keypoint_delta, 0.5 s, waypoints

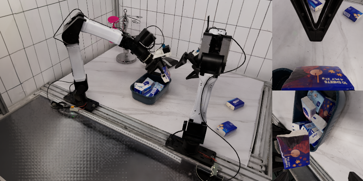R 235 538 887, -66 73 15, 72 68 -14, 77. L 140 547 903, 76 63 -17, -19 -3 -98, 63. Camera 718, 0 59 81, 100 -1 0

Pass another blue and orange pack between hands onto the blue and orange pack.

R481494491491464515461478512 L500497498501487493511484477
